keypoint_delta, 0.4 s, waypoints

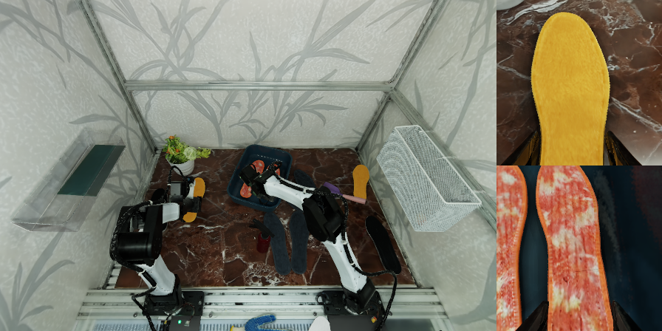R 86 844 549, 24 84 49, 90 -1 -43, 57. L -252 866 508, 6 80 60, 100 0 -9, 60. Camera 889, 0 77 64, 100 0 0

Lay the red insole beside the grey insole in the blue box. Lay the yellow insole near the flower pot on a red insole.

R500500500487500505512500494 L500500500494499501506499500
